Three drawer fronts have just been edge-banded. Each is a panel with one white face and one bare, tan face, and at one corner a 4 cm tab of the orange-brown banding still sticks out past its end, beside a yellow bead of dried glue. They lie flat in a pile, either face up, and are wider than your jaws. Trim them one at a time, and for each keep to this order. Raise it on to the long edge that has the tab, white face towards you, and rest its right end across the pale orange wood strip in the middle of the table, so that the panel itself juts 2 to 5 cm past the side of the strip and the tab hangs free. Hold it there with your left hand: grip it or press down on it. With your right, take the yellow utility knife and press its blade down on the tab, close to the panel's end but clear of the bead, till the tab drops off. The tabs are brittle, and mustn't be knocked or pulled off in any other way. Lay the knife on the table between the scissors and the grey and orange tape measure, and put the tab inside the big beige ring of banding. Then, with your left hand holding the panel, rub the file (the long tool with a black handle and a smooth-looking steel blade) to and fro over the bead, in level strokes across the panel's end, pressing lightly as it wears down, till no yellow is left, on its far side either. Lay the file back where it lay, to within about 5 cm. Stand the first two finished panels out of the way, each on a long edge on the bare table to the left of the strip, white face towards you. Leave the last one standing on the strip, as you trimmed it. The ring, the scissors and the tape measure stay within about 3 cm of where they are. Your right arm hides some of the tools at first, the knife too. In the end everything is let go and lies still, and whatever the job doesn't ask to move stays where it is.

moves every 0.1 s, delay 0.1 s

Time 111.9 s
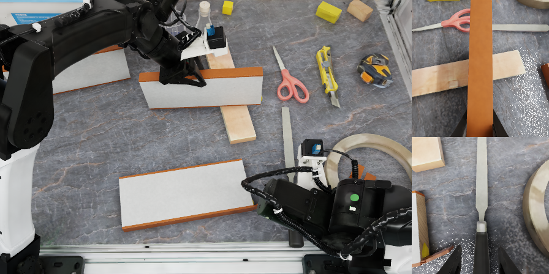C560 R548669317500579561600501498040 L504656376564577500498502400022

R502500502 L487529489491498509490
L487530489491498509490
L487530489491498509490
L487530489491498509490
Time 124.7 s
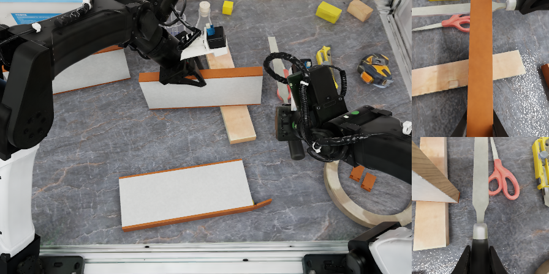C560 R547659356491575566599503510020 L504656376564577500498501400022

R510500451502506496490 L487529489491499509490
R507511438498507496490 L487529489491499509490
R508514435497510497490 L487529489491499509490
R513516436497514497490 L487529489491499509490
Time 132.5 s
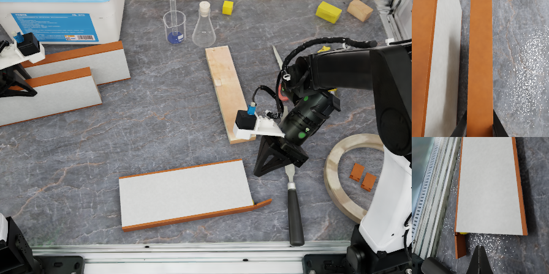C560 R531669326442565450482550585000 L413659371553583514527499404022

L501498499
L501498498
L501499498
L501499499
L501499498
L501499499
L501499498
L502499498
L501499499500500500514
L500500500500500500506
L500500500500500500527
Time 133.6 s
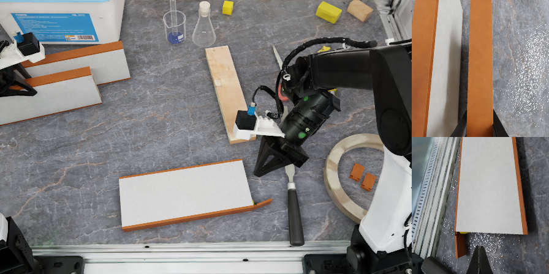C560 R531669326443565450482550585000 L413659371553583515527500404023

L501500496497499499519
L501501493495498499511
L502502492495498499500
L502502491494498499500
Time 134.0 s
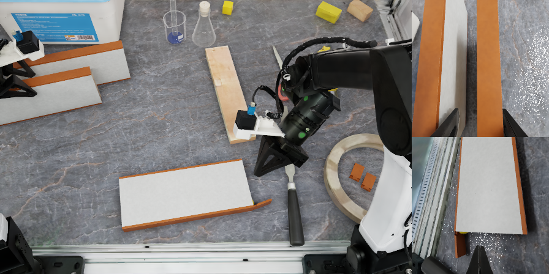C560 R531669326443565450482550585000 L412659374553583518525505403049

L502502492495498499500
L507491494498498496500
L512480497501499494500
L519465500505500491500
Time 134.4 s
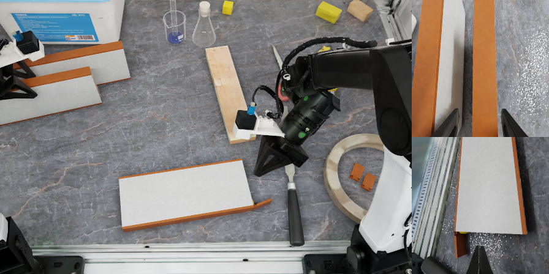C560 R531669326443565450482550585000 L413659373553583517526503403049

L523452503509500489500
L528442503511501488500
L531437501512501487500
L537447488506501489500
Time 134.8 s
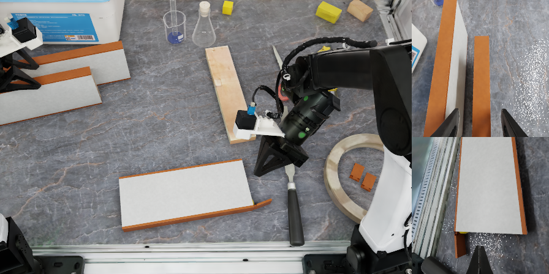C560 R531669326443565450482550585000 L417651373561577519526504404049

L541458474500502490500
L548473455492502493500
L552485440485503495500
L551497431481503496500
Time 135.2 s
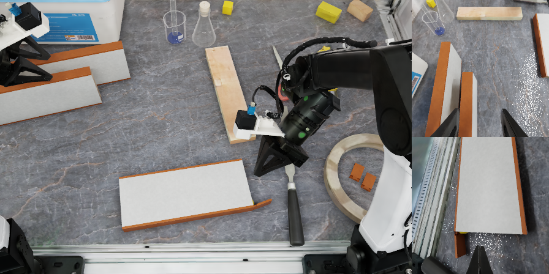C560 R531669326443565450482550585000 L431638366568571518523502403049

L547505430479502498500
L537519430477502499460
L530530432477502500460
L521541435477502500470
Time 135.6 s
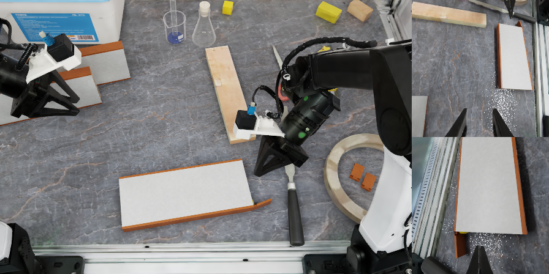C560 R531669326443565450482550585000 L445640347571570501518483403029

L515548438479502501490
L512547448484502501500
L511544456488503501500
L512539469494503501500
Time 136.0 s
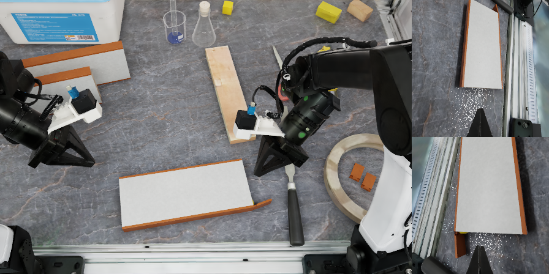C560 R531669326443565450482550585000 L453657324572565477515453413000

L513538478498502501500
L512532488
L511526494
L507515501503499500500
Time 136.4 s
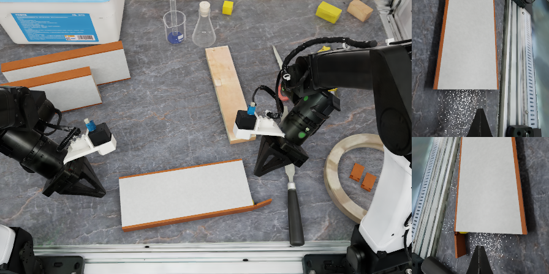C560 R531669326443565450482550585000 L456668315571564471513448416000

L505508502503499499500
L503504501
L502503498
L502502496
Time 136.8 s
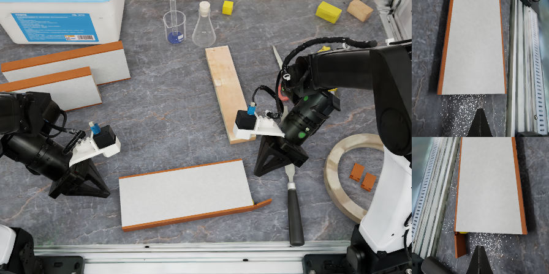C560 R531669326443565450482550585000 L457670316571565474514451414000

L501502496
L501502496
L501501498
hold
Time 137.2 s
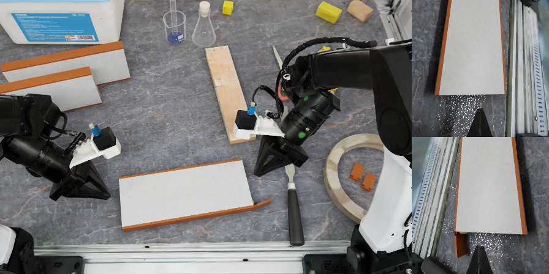C560 R531669326443565450482550585000 L458671316571565473513450414000

hold
hold
hold
R498507499 L501508500
R496515499 L502516501
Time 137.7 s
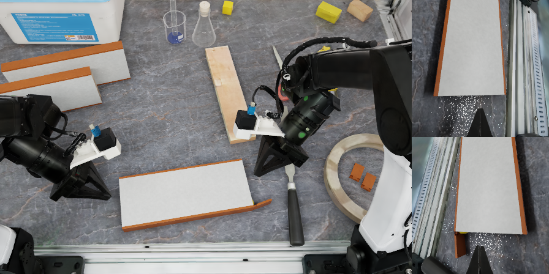C560 R531669326443565450482550585000 L458671315571565473513450414000

R495521499 L503521501
R495524498 L504522503
R495518498 L506515506
R494511498 L507508507
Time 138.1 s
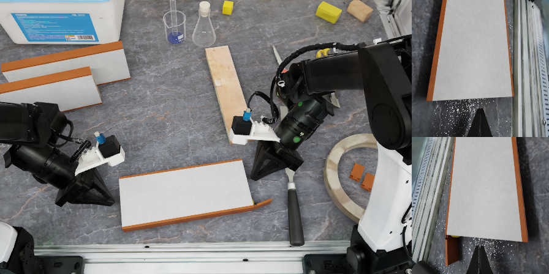C560 R530675326444565449482550584000 L459677314571564472513449415000

R495505499 L506503507
R496503498 L503501505
R498502498 L501501503
R499501498 L500501502
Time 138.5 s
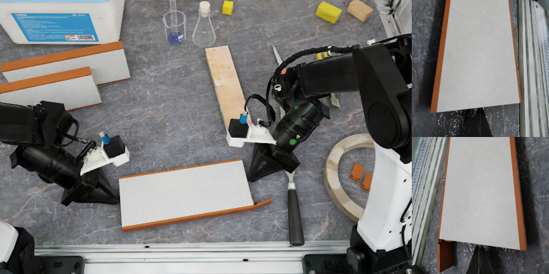C560 R529676326444566450482549585000 L460678316571565473513450414000

R499501497
R499501497
R499501497
hold
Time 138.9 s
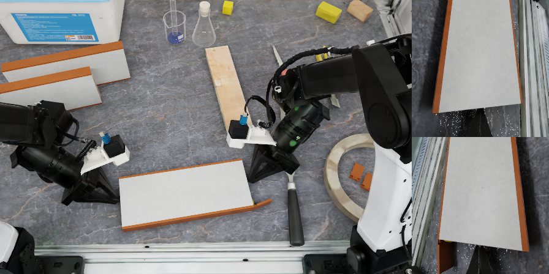C560 R529677326444566450482550585000 L460678316571565473513451414000

hold
hold
hold
hold
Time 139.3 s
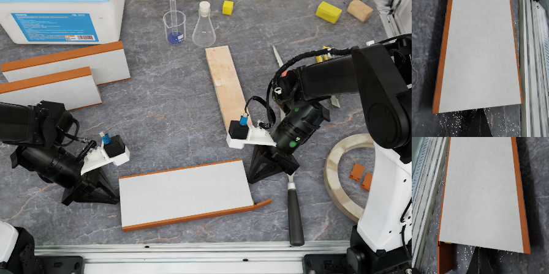C560 R528677325443565450482550585000 L460678316571565473513450414000

hold
R497499500 L504499501
R493499500 L507499501
R488496501501501503500 L511496504502500497500
R484492502501501507500 L513493508503500494500
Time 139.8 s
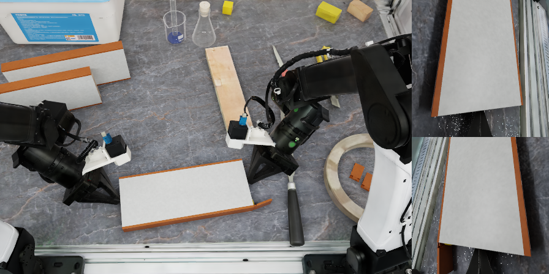C560 R528677325443565450483550585000 L461679316571565473514449415000

R480489502502501510500 L516489511506501490500
R475486503502501513500 L520485514508501487500
R475486503502501513500 L519485513507501487500
R475486503502501513500 L519485513507501488500
R475487503502501513500 L519485513507501488500
R475487503502501513500 L519485513507501488500
R475486503502500513500 L519485513507501488500
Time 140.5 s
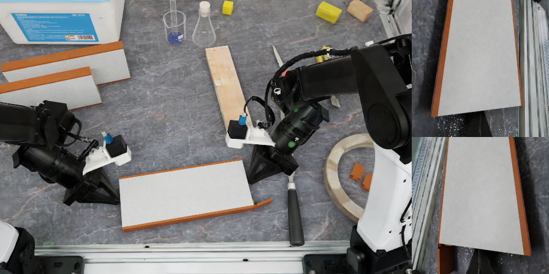C560 R528677325443565450485551584000 L461679316571565472514448416000

R476486503502500513500 L519485513507501488500
R475486503502500513500 L519485514507501488500
R475487503502501513500 L519485514507501488500
R474470503501501515500 L520469514507501485500
R472453502501502517500 L522452514507500483500
R472436502500502517500 L522436516508500483500
R471422503500502517500 L523424518509500482500
R471417503503502518500 L523419517511500482500
R470417500504502520500 L524419515513501482500
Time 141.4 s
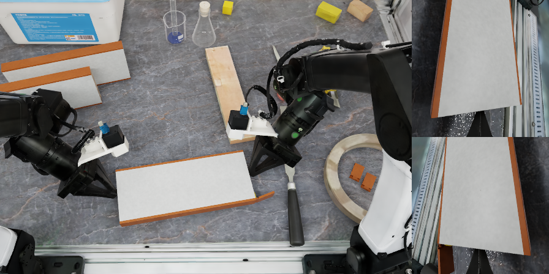C560 R528667327443567452484548586000 L461668316570566473515449415000

R470417502510501523500 L526418519522502483500
R470418507516501525500 L528418525530504483500
R471427518524501526500 L533426539538506484500
R472435527530500528500 L536434551543507484500
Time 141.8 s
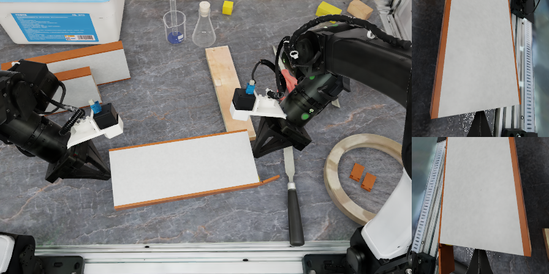C560 R528652329442572462483535592000 L461652319568571482514463408000

R472447535536499529500 L540445561548509485500
R471455542541497529500 L542449569555510484500
R472460543546494528500 L544447571560511484500
R472462541548492527500 L547442572563512482500
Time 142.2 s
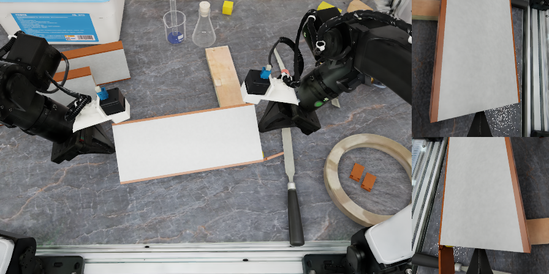C560 R530645338436576488486504599000 L463648331563578501512492401000

R473462540551491525500 L549440568564514482500
R472460540553489524500 L551438565566516482500
R472457541554488523500 L552435563567518483500
R471453542556486521500 L553430560567519483500
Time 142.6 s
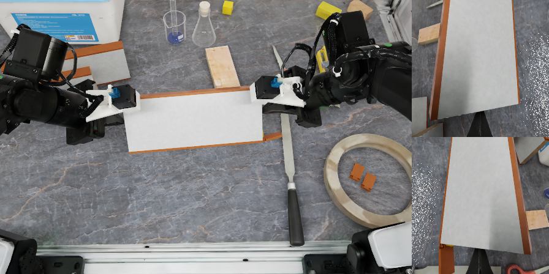C560 R533647347433572515490471595000 L465648344560576526509526404000

R471451542556486519500 L554427559566520483500
R471449540556485517500 L555427557565521484500
R470447539553484516500 L556429554562522485500
R469446539552483514500 L557429551560523485500
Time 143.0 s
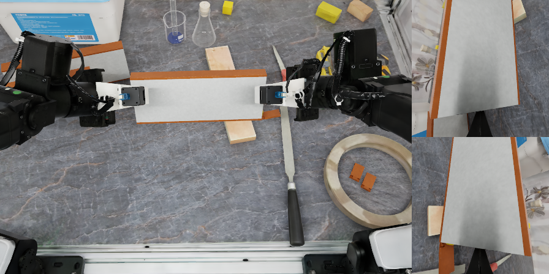C560 R536650361431557544494435576000 L468649360560561552503563422000

R467454532545483511500 L556435542554523484500
R464460522539482509500 L554440532549524484500
R461467506531481508500 L550447513541524483500
R460474495525480507500 L549450498536524483500
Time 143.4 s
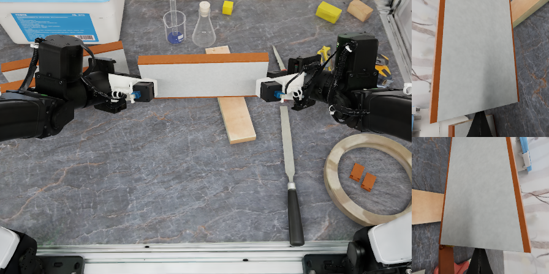C560 R537651374432544559496418557000 L470653375560548564500580440000

R459480486521480505500 L548453486532524482500
R459485483518481504500 L546456482529524482500
R459485482516481504500 L545456481527524483500
R459485483515482505500 L545453481526524483500
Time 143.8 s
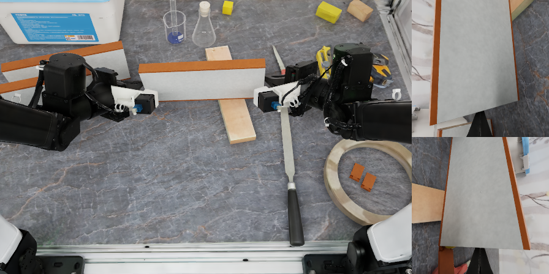C560 R537656373432541561494414551000 L469661375561542567502584446000

R464486485513485502500 L541456483524522482500
R468488486510487499500 L536463484521520482500
R471491487507488499500 L535466485518519484500
R473493488505489500500 L533471485513518487500
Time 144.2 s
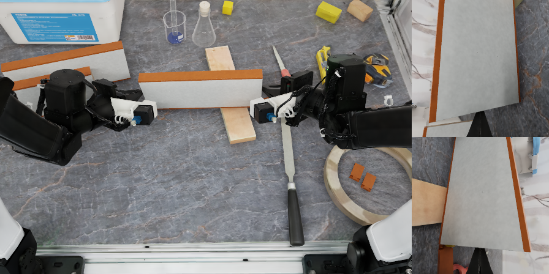C560 R536661371434544562491414551000 L469665374563536569506586450000

R473491488504488502500 L533471485511517490500
R473491487504487502500 L533471485510517491500
R472491487504487503500 L533471485510518491500
R472491487504487503500 L533471485509518491500
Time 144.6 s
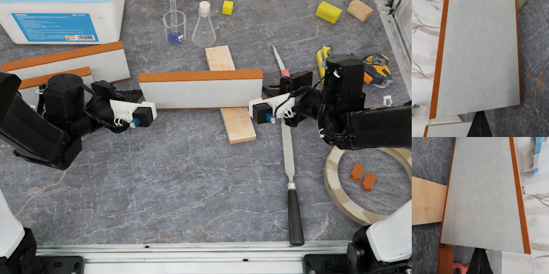C560 R536661371435544562490414550000 L469665374564533570508587452000

R472491487504487503500 L533471485509518491500
R472491487504487503500 L533471485509517492500
R472491487504487503500 L533471485509517492500
R472491487504487503500 L533471485509517492500
R479490492505491502500 L526474490509514493500
R486490498506495500500 L519477494508510494500
R496489503507498499500 L509479498508506495500
R505488508508502498500 L500482503507502496500
R514486507506502498500 L493475503505502496540
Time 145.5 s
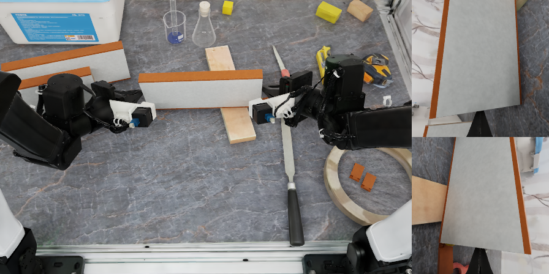C560 R536661371436544562489414550000 L469665374564533569508587451000

R524484507505503499500 L487469504503502497540
R533480505497508501540 L487461506492502499540
R539475505490514503540 L490455509482503501526
R542472508478523507540 L496455509469504504518
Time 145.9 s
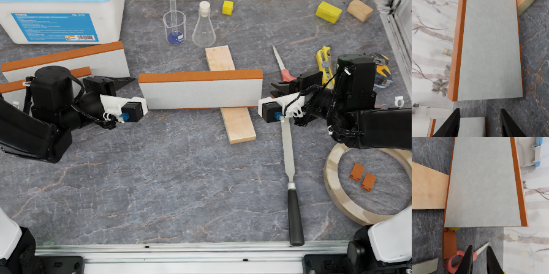C560 R541661371437546563490415552015 L466662373567534566509585448047

R546471512468531510517 L498466503458504506506
R547482518460540512509 L508486491450504507500
R547495520454546512500 L517499480446504508500
R545508522451551511500 L538509475446503508500
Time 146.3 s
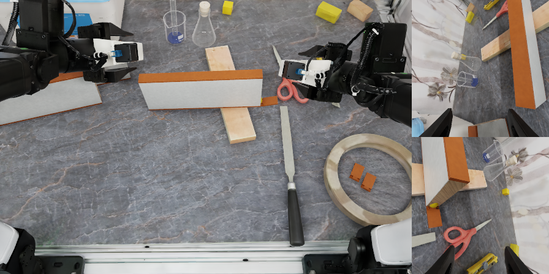C560 R552650375448556564511430571056 L467642382569549553504570429064

R546517523449554509500 L556514471448503508500
R549519523451557506500 L561514472453502508500
R550517522453559503500 L556509478460500508500
R551518520457560499500 L541512484470497507500
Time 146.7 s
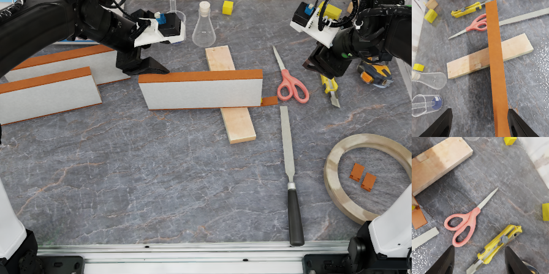C560 R562650388469583547558477578056 L488642379568572514493525404064

R550518517459559497500 L531516487478496505500
R545523510463553495500 L522523490486496504500
R542526505467548493500 L521525497493497502500
R533534495473538493500 L518521502498498501500
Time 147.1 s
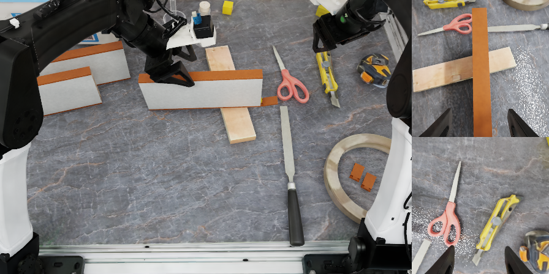C560 R572656402487596524590502543056 L499649375564577496493501400064

R526539492479530493500 L516518506
R519540489485521493500 L510512507503498500500
R515537496492514493500 L506507507503498500500
R513529502497509493500 L504503507504498500500
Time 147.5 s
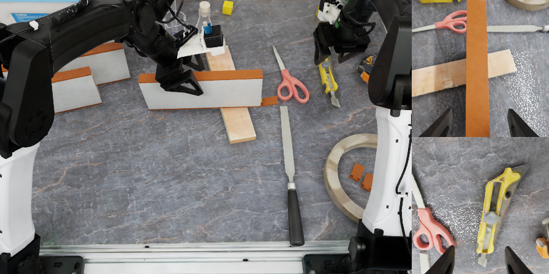C560 R576669401493600503598507517056 L503654374564576494494498400064

R511526505500506493500 L503502508504499500500
R509524508502504494500 L503502507504499500500
R509523508502503494500 L503501506504499500500
R510517509502502494500 L502501505503499501500
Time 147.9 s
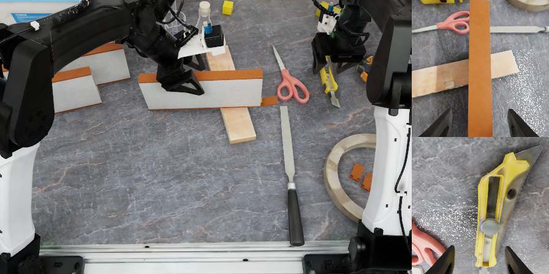C560 R577675399494600500599506510056 L503654375565576496495499400064

R510511509503501494500 L500502503
R510509508502501495500 L499501503
R509508506502501495500 L499500503
R509506506502501495500
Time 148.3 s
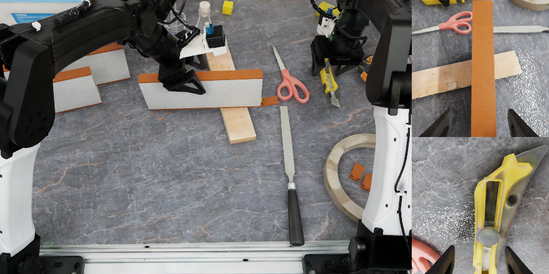C560 R577677400495600501599505510056 L504655376565576497495501400064

R509506506502500495500
R508505505501500496500
R506504503500500497500
R504502501
